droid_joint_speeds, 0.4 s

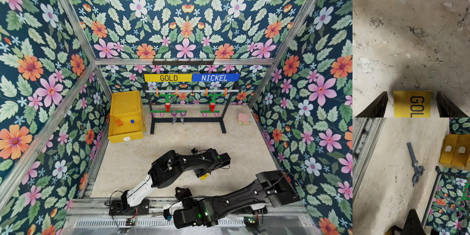R joints 102 92 49 -18 51 -37, 61 55 102, 69 46 -56, 46 33 83, 0. L joints -70 132 105 -67 -17 -101, 192 -80 21, 24 16 -96, 51 -86 -1, 63. Camera -117 68 886, 63 -1 -77, -1 -100 0

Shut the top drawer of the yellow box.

[0.00, 0.00, 0.00, 0.00, 0.00, 0.00, 1.00, 0.04, -0.42, -0.19, -0.19, -0.12, 0.11, 0.29]
